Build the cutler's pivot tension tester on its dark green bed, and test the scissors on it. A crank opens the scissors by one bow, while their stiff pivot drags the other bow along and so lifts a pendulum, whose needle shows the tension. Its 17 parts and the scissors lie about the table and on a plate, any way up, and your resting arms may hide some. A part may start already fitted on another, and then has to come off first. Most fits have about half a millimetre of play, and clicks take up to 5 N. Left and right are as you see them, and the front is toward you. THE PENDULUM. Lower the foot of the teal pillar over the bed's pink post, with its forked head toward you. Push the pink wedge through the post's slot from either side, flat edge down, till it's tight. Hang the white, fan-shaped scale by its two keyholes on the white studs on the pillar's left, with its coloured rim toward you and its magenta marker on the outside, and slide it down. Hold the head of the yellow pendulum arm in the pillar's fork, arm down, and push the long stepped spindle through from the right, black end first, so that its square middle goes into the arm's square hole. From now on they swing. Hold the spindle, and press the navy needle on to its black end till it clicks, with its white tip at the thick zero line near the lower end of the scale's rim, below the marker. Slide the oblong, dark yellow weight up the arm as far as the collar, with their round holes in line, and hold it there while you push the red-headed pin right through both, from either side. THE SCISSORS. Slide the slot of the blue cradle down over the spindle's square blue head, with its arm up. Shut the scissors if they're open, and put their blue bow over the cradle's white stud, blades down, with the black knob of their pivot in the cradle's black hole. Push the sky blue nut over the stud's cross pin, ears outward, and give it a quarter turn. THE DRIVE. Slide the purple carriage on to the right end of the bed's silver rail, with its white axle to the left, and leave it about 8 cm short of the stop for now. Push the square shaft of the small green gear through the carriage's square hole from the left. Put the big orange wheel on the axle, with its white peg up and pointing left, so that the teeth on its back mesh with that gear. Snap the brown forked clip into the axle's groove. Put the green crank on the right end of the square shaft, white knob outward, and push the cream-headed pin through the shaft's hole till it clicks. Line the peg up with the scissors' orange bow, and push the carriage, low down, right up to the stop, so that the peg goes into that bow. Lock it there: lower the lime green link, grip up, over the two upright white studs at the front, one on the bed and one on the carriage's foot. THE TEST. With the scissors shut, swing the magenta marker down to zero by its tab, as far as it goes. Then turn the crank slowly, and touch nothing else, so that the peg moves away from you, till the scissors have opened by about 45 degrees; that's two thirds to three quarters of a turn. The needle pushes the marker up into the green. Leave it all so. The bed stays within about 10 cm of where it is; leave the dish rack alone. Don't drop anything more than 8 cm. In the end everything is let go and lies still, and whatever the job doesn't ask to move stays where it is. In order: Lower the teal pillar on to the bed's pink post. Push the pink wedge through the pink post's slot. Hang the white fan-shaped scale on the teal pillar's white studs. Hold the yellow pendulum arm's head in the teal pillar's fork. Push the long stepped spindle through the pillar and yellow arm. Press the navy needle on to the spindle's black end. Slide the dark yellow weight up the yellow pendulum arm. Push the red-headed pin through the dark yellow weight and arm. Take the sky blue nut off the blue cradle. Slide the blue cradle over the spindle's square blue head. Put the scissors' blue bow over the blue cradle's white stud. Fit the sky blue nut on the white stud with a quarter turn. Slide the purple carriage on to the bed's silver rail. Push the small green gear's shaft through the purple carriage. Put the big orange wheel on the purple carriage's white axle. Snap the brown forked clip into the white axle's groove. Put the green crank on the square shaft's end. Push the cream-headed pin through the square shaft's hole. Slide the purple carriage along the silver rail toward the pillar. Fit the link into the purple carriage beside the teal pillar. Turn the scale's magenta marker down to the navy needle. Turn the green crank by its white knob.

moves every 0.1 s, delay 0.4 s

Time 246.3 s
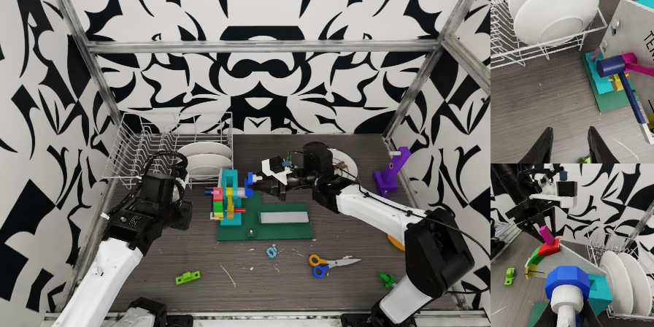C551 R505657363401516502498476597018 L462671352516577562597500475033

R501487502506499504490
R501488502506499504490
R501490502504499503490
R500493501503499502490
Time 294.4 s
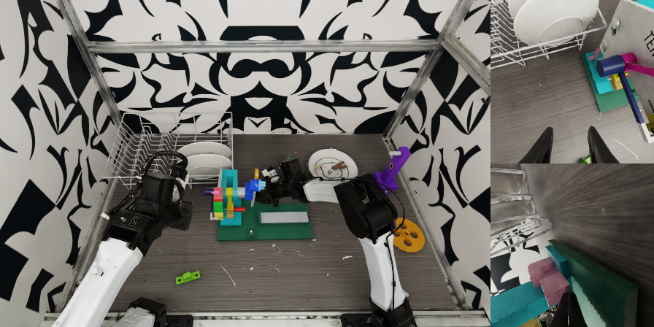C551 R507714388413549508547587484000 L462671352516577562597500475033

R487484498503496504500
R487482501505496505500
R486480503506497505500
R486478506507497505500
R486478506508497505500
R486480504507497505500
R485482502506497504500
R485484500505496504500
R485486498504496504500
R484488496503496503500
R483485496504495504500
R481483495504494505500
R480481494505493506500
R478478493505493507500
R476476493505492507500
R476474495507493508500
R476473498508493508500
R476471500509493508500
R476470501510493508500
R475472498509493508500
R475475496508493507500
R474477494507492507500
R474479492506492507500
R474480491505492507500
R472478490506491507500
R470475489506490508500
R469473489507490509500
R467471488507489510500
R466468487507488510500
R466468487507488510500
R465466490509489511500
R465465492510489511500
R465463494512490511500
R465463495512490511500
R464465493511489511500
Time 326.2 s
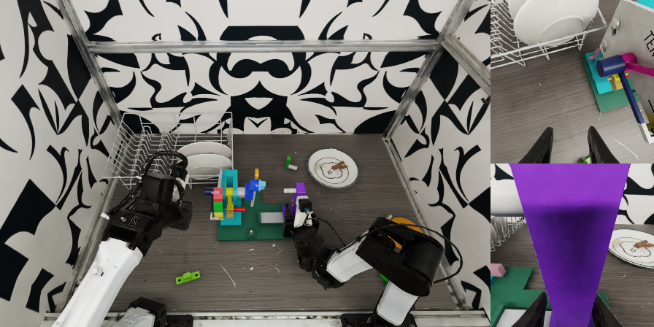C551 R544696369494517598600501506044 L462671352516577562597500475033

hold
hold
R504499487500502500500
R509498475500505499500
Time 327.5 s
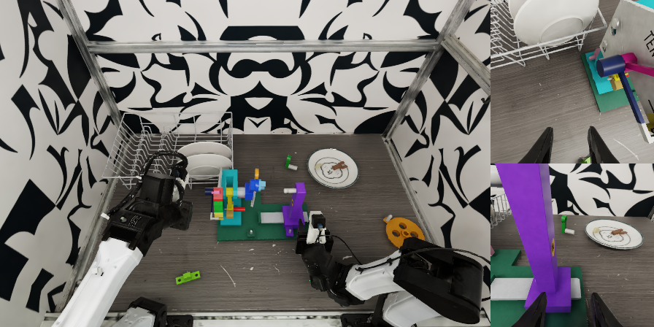C551 R557697354504524597600497497044 L462671352516577562597500475033

R562499455469543522500
R558500455469545526500
R556504455469546527500
R550509454470545526500
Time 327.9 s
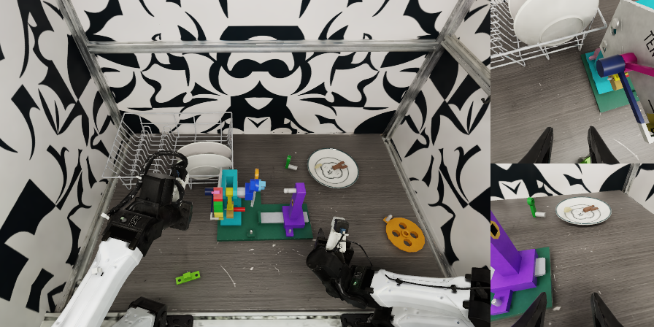C551 R569698347517539591598503480044 L462671352516577562597500475033

R541515455472540525500
R533513459475539527500
R526509463478538529500
R521507467482538531496
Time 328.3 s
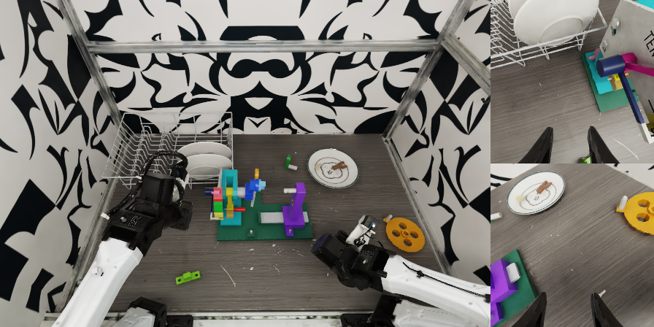C551 R582695340533564569579520443044 L462671352516577562597500475033

R518507469484537531500
R517507471487536532500
R515506473489535532500
R515506475492532530500
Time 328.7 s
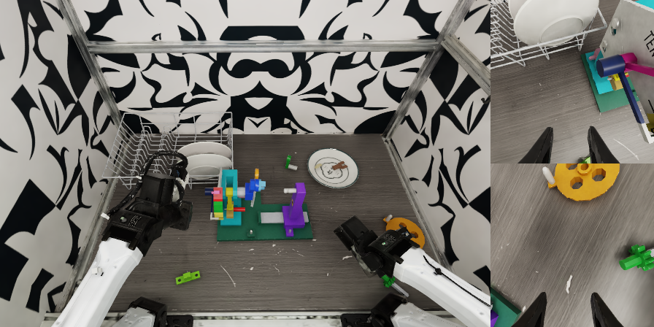C551 R594698331535585538540523411043 L462671352516577562597500475033

R514506477495529529500
R517509478497525525500
R519512478498522523500
R518518474497518518500
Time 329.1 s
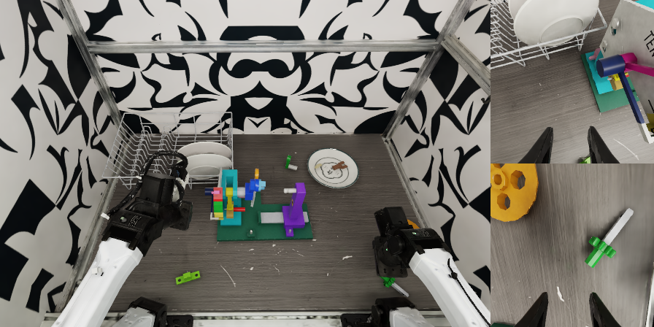C551 R605701324521596516488519403041 L462671352516577562597500475033

R517522470496515515500
R506516480498507510500
R499508491500500507500
R493502500501495504500
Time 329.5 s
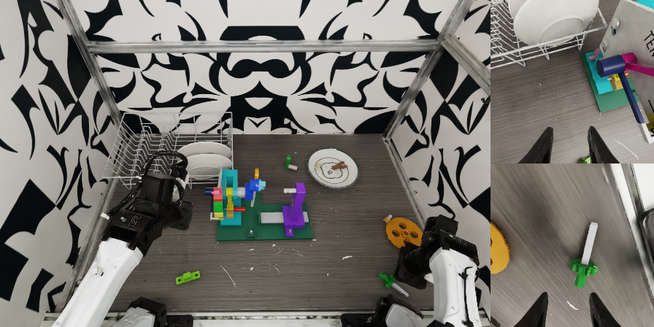C551 R617704316503599510445510417041 L462671352516577562597500475033

R492501500500496504500
R492501498500498504500
R491501498500498505500
R492501498499499504500
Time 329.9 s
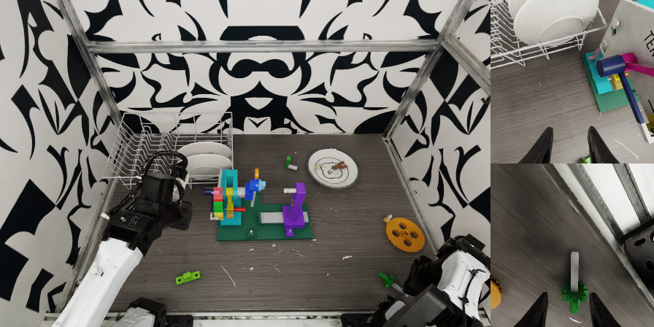C551 R621708311498600508438505422041 L462671352516577562597500475033

R493501497499500504500
R495501497499500503500
R496501497
R498501498
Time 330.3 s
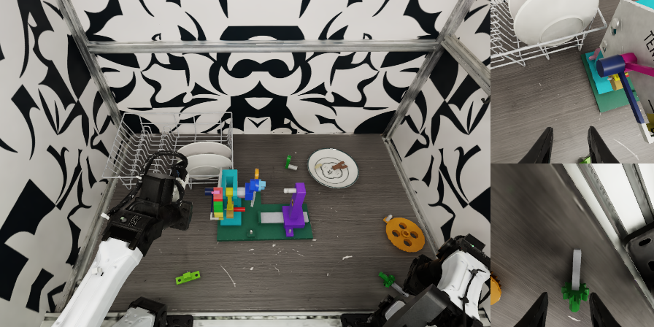C551 R620708312496600509440505420041 L462671352516577562597500475033

hold
hold
hold
hold
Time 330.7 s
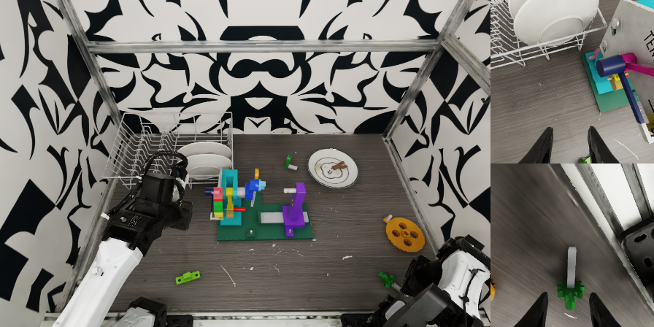C551 R619709311494599508440503420041 L462671352516577562597500475033

R501504503503499503500
R501508505507497507500
R503512505508499509500
R505513506509500509500
R506515507507500504500
R507517508505500500500
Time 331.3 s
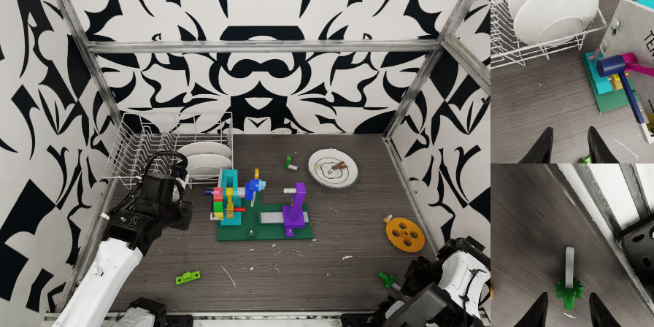C551 R619709311492599509439502421041 L462671352516577562597500475033

R501519508503499499500
R497520505501499500500
R499513505
R502506506
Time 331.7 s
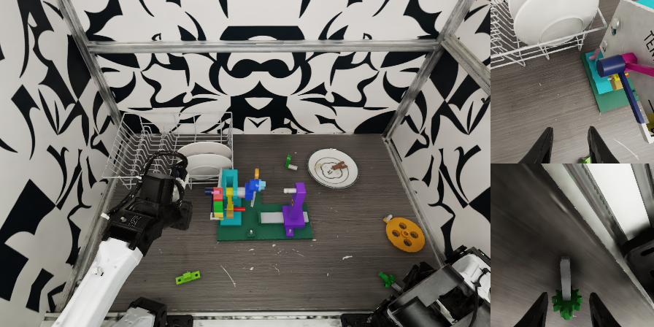C551 R619715310481597513437499422041 L462671352516577562597500475033

R505501506502500497500
R504500505
R502500505
R502500504
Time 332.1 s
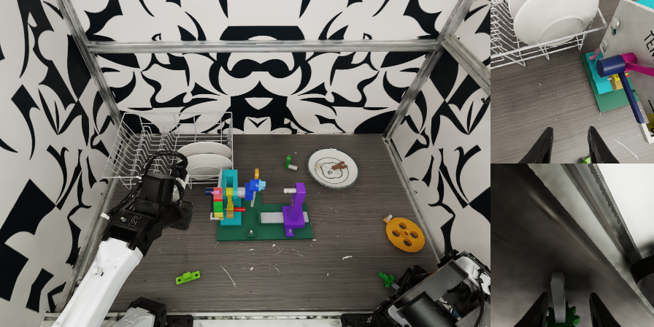C551 R617720310479597513438497422041 L462671352516577562597500475033

R501500503
R501500502
hold
hold
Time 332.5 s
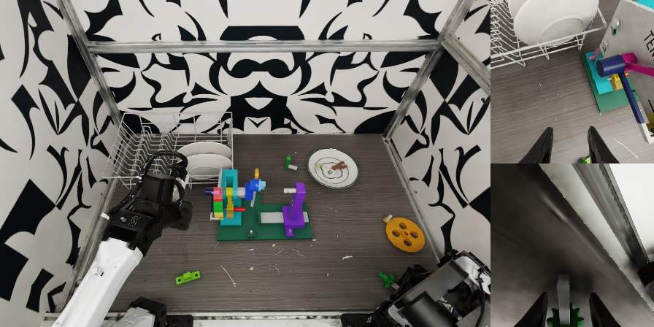C551 R618720311481597514438499421041 L462671352516577562597500475033

R500500500500500500460
R500500500500500500460
R500500500500500500483
R500500500500500500491
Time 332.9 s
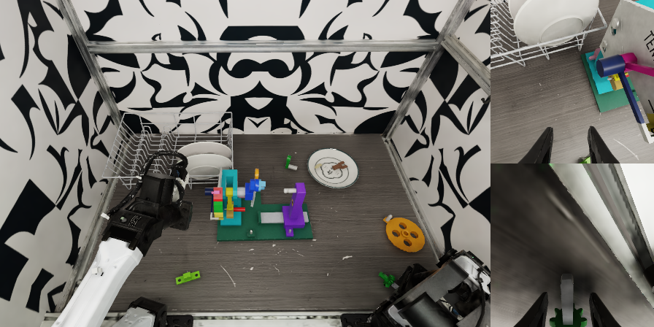C551 R618720311481597514438499422041 L462671352516577562597500475033

R500500500500500500491
R500500500500500500491
hold
hold
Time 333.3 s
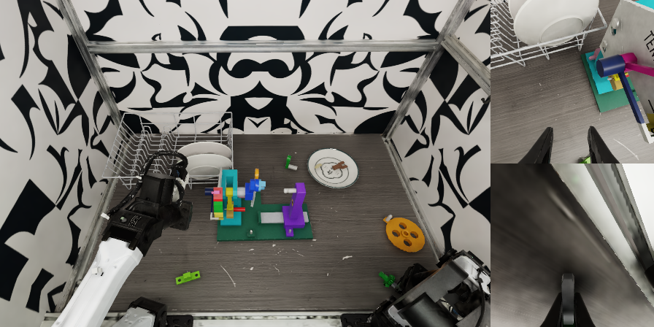C551 R618720311482597514438500422010 L462671352516577562597500475033

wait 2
R495488498499500503491 L502496492508494497500
R490476496498501505491 L503491483515487494500
R484466504501501507491 L509490478518487492505
R481462514504500509491 L510488482517486491505
R465468528507496517491 L511491490514486491500
R452474538509494524491 L512495494512486491500
R442478544510491528491 L513493496512486489500
R440477547510492529491 L515488497513486487500
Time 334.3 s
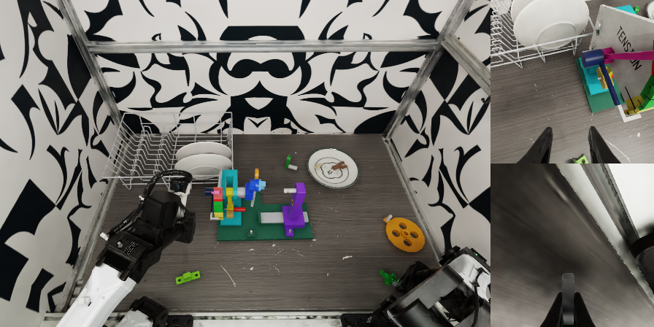C551 R616713313479597516439500421010 L467668343519565573597496478037

R440475549511491529491 L525485497514486483500
R442474552512491529491 L534484495514487480500
R445475551512491528491 L545487495512488478506
R448476549511491527491 L551489497511489477506
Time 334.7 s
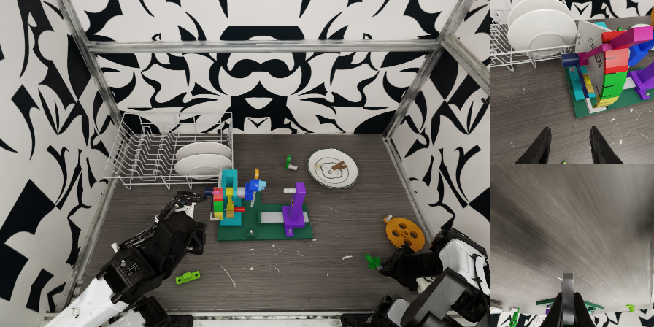C551 R600707324456588518452493413010 L475667339522557579598489481037

R456481540509492522491 L559491499509490476505
R463485533506492518491 L564492500507491475500
R478488523504496512491 L571493502505492475500
R489489517503499508491 L576492503504493474500
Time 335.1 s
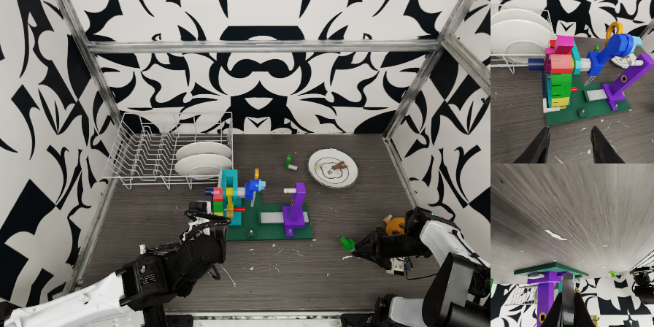C551 R581703336432572515468489406010 L491665335529545585595474481042

R496490511503501506491 L579491506503494474505
R498491508502501505491 L579492507502495474505
R498492508502501504491 L577499509501495477505
R499493507502501503491 L576507509500496480500
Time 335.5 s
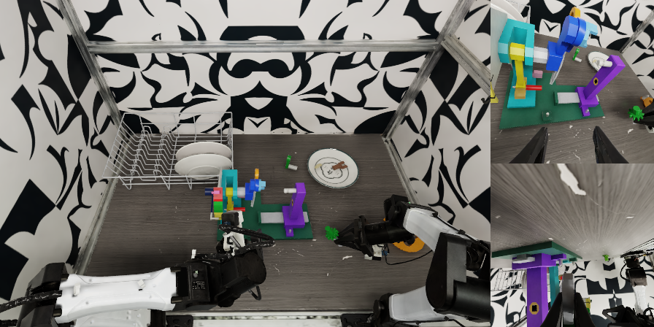C551 R573702342423563511477489403010 L511669334532539586592464482044

R499494506502501503491 L572516510500497484500
R500497504 L567521510500497486500
R500498502 L554525509500498491500
L542526508500498495500
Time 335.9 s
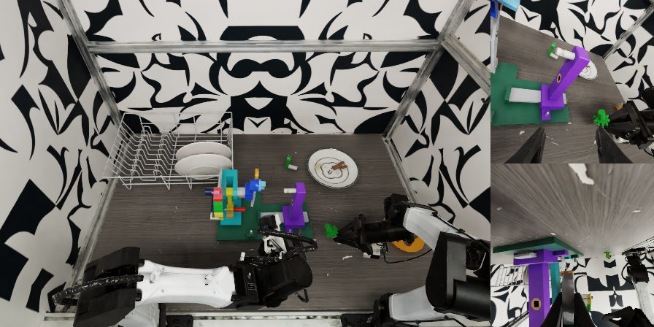C551 R572700344422561513476490403010 L540674336537533587583447485050

L523515506500499496500
L512505504500499497500
L505498502501499497500
L504497501
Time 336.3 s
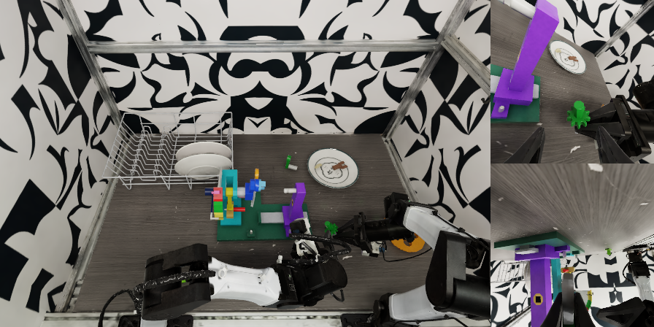C551 R572699344420559513476490403010 L558683338538531587580441487050

L503498501
L502500501
L502501501
L501502501
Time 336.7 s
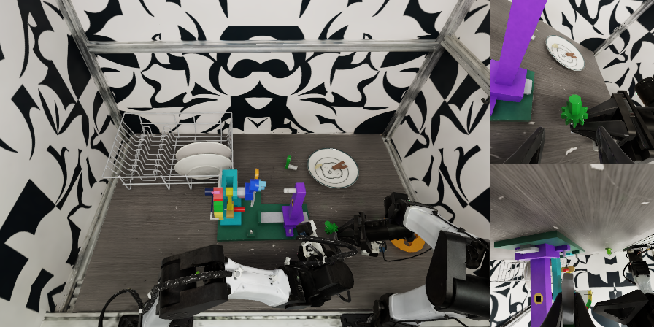C551 R572699344420559513476490403010 L561686339538531587578439487050

L500503501
L499502501
hold
hold
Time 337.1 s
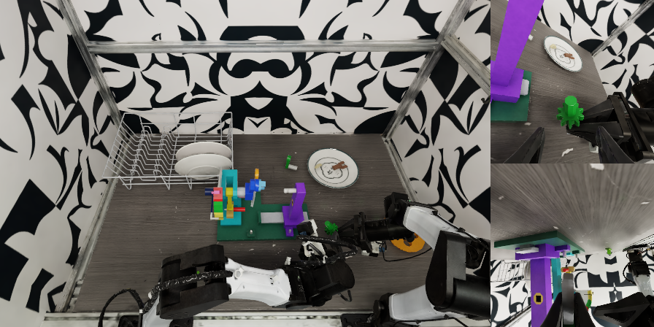C551 R572699344420559513476490403010 L563685339539530587577438487050

hold
hold
hold
hold
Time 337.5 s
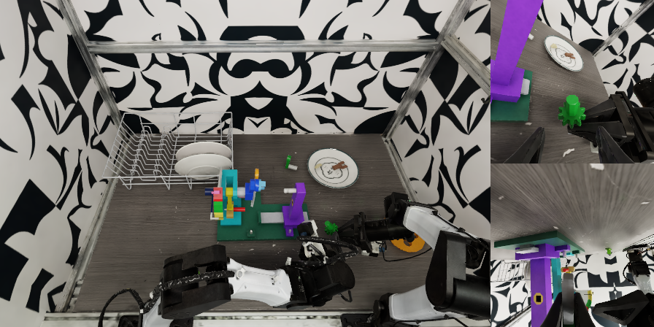C551 R572699344420559513476490403010 L562686339538530588578439487050

L502501503500501503500
L504502507500502506500
L504501506500502506500
L501503505499502505500
L502507507499502504500
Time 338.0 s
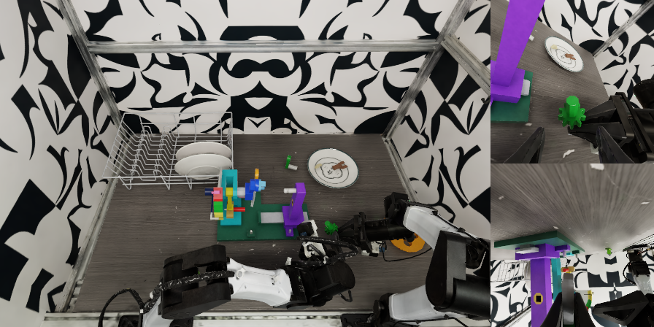C551 R572699344420559513476490403010 L562685339538529588578438487050

L505509511499503503500
L507510515499503503500
L508509516498503502500
L509507515499503501500
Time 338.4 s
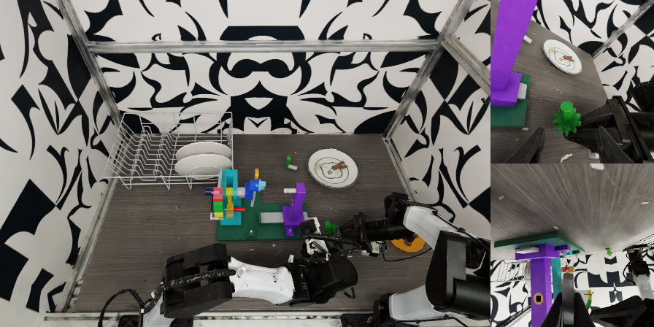C551 R572699345420559513476490403010 L564684341537529588579440487050

L509506514
L507505509
L505504505
L505501501
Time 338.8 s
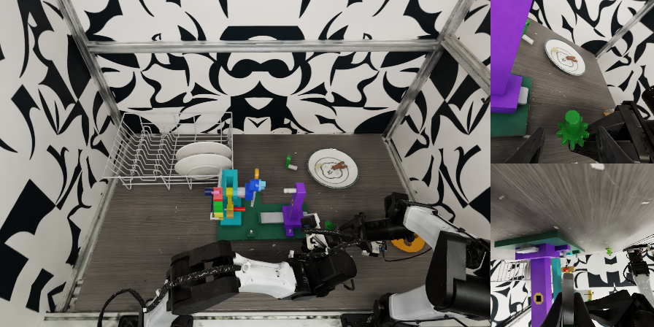C551 R572699345420559514476490403010 L565687346536530588580442487050

L505500500
L504501500
L503501501
L501501501
